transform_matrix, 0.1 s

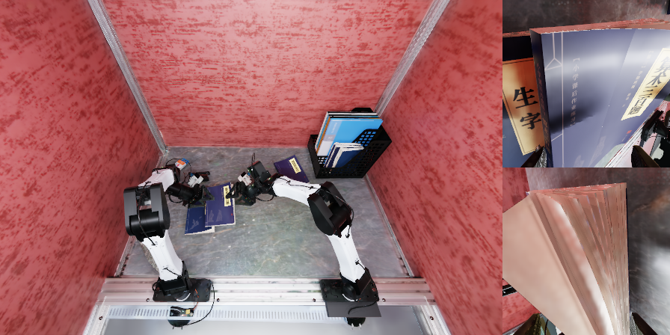R 340 137 91, -9 81 -58, -1 -59 -81, 60. L 331 248 90, 3 -72 -69, 4 -69 72, 59. Camera -119 62 883, 63 -1 -78, 0 -100 1
right matrix: 0.996 -0.007 -0.086 0.340 0.066 -0.586 0.807 0.137 -0.056 -0.810 -0.584 0.091; gripper: 0.060
left matrix: 0.999 0.042 0.034 0.331 0.054 -0.691 -0.721 0.248 -0.006 0.721 -0.692 0.090; gripper: 0.059

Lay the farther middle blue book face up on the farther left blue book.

right matrix: 0.997 0.048 -0.061 0.339 0.077 -0.539 0.839 0.175 0.007 -0.841 -0.541 0.109
left matrix: 0.999 0.040 0.001 0.315 0.027 -0.655 -0.755 0.256 -0.030 0.755 -0.655 0.103
